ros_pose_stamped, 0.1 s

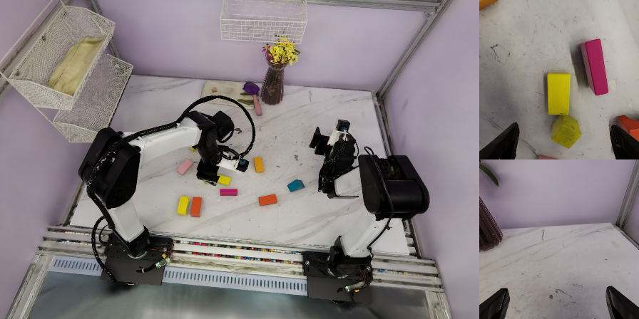R 427 -292 109, 98 -9 -18, -9 -100 -1, 91. L 250 88 72, -5 -16 -99, -98 20 1, 78. Camera -129 -6 832, 50 3 -87, 9 -100 2
right_pose: {position: {x: 0.4266, y: -0.2918, z: 0.1091}, orientation: {x: 0.767, y: -0.038, z: 0.640, w: 0.025}}
right_gripper: {position: 0.0908}
left_pose: {position: {x: 0.2503, y: 0.0880, z: 0.0722}, orientation: {x: 0.631, y: -0.771, z: 0.048, w: 0.070}}
left_gripper: {position: 0.0782}

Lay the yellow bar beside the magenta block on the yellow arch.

right_pose: {position: {x: 0.4266, y: -0.2918, z: 0.1092}, orientation: {x: 0.767, y: -0.038, z: 0.641, w: 0.024}}
left_pose: {position: {x: 0.2553, y: 0.0825, z: 0.0761}, orientation: {x: 0.627, y: -0.772, z: 0.061, w: 0.081}}
left_gripper: {position: 0.0793}
